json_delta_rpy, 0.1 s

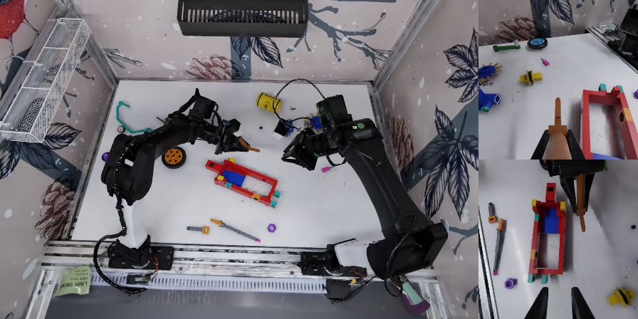R 264 -138 227, 16 59 -79, 94 -33 -6, 23. L 341 -17 133, -19 -92 -34, -98 21 -3, 15. Camera -100 -22 908, 45 3 -89, 4 -100 -1

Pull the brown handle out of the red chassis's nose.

{"right": {"position": {"x": 2.7, "y": -3.7, "z": -9.7}, "rotation": {"roll": 2.2, "pitch": -0.5, "yaw": 0.3}, "grip": 0.24}, "left": {"position": {"x": -0.7, "y": -13.3, "z": -4.1}, "rotation": {"roll": -0.1, "pitch": 0.0, "yaw": -0.5}, "grip": 0.00}}
